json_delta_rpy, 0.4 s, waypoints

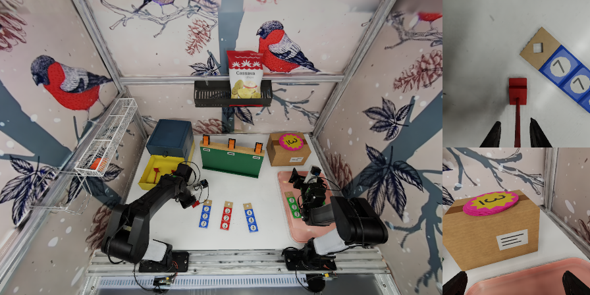R 362 -353 127, 97 -20 -15, -22 -97 -9, 96. L 247 212 62, 12 -17 -98, -86 -51 -1, 27. Camera -116 61 899, 64 0 -77, -1 -100 -1

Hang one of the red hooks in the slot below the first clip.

{"right": {"position": {"x": 0.0, "y": 0.1, "z": 0.1}}, "left": {"position": {"x": -2.8, "y": -0.8, "z": -8.0}, "rotation": {"roll": 0.4, "pitch": 1.5, "yaw": 0.0}, "grip": 0.27}}
